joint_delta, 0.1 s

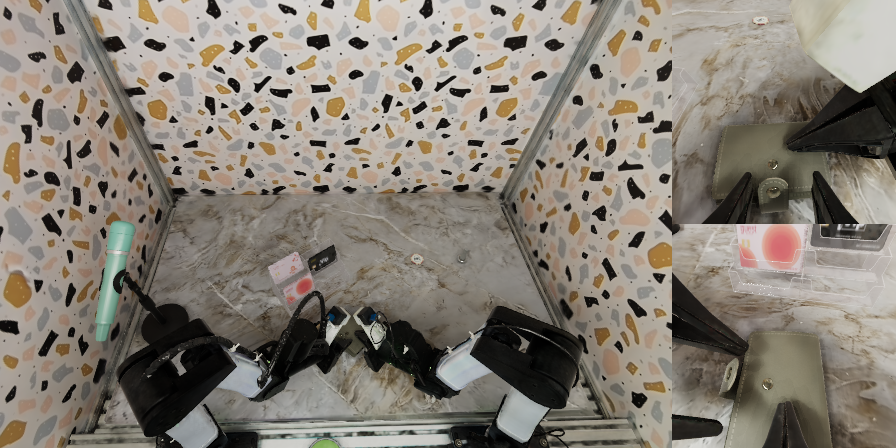R joints 52 101 20 49 4 4, 239 -23 33, 59 62 -52, 72 -70 -1, 0. L joints -49 92 18 43 3 -2, 226 24 56, 52 -69 -51, -77 -63 6, 41. Camera -129 60 893, 65 -3 -76, -3 -100 2

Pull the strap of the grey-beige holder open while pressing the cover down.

R495501493477515497500 L512521482504453507501
